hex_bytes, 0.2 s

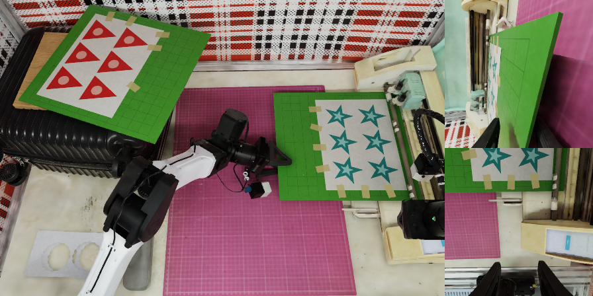R 343 694 196, 0 97 25, 100 0 -1, 43. L 127 862 395, 92 36 -13, -37 92 -13, 36. Camera 902, -3 89 46, 100 4 0

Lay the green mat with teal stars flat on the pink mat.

80080080080080080088C80782A8077D57EC7CFFFF
